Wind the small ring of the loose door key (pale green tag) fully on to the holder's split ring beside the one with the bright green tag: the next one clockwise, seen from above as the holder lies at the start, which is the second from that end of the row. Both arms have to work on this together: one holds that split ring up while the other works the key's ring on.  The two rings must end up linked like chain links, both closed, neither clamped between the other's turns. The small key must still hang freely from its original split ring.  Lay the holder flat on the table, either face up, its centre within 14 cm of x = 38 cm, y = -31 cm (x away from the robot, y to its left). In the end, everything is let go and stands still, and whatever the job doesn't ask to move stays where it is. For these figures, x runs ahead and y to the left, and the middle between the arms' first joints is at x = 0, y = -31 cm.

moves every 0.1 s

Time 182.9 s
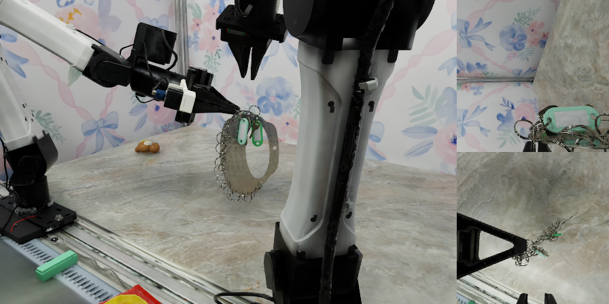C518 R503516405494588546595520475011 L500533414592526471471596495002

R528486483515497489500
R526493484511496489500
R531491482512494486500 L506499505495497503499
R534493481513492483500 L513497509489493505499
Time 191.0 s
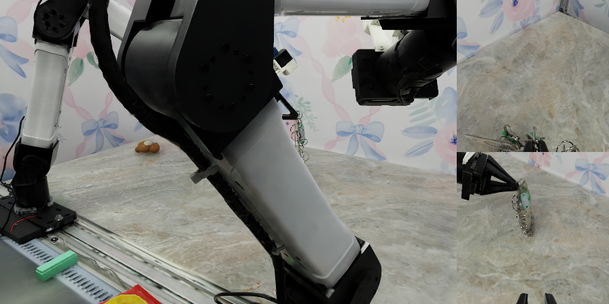C518 R547524390493547588600501508011 L531544450589544513515499401002

L450516492498500518499
L448520491498501519499
L445527491497501521499
L443533491497501522499
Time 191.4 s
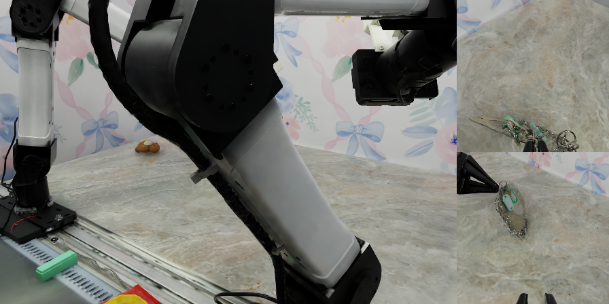C518 R547524390493547588600501508011 L520546449583554512515500401002

L443539490496500524499
L443543489496500524499
L445546489496500524499
L446548490497501524499
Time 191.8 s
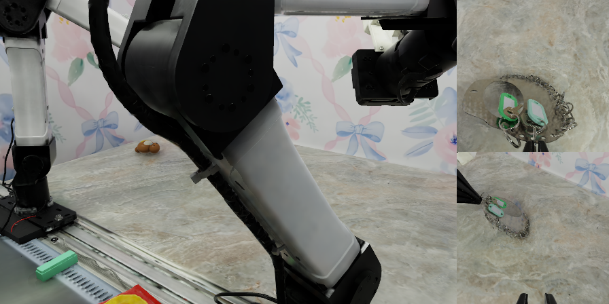C518 R547524390493547588600501508011 L508554447573567510515499401002

L449549492497500524499
L452550493497500523499
L456549493497500522499
L460548493497500521499
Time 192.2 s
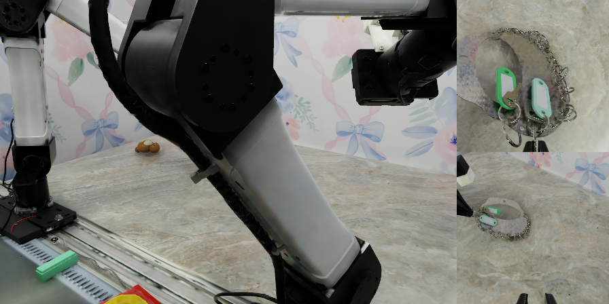C518 R547524390493547588600501508011 L500564445562578509514499401002

L467540494498500518499
L470542494497500518499
L471541494497500518499
L471539494497500517499
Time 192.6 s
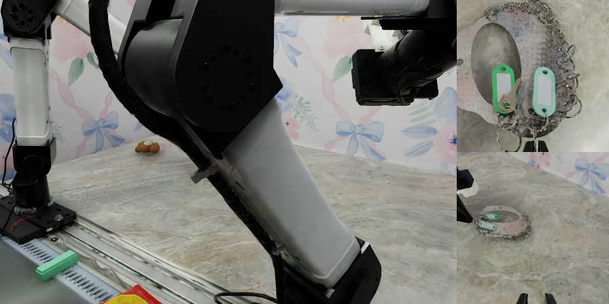C518 R547524390493547588600501508011 L497571445556583508515500401002

L472536494498500515499
L473532494498500513499
L474531495498500513499
L476529495498500512499
